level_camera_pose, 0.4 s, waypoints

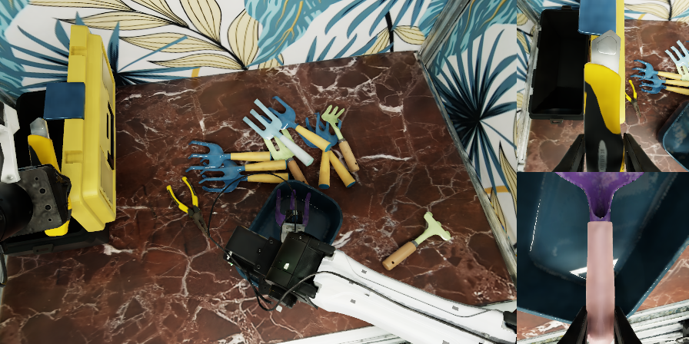R 60 666 64, 6 100 6, 99 -5 -10, 24. L -271 400 151, -10 82 56, 98 -2 20, 34. Camera 757, 0 92 40, 100 0 0
R515666266506600506599495490024 L432600288490582556598498520034

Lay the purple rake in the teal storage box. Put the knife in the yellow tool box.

R514673267502600508599499486000 L420601293491582556599500516000
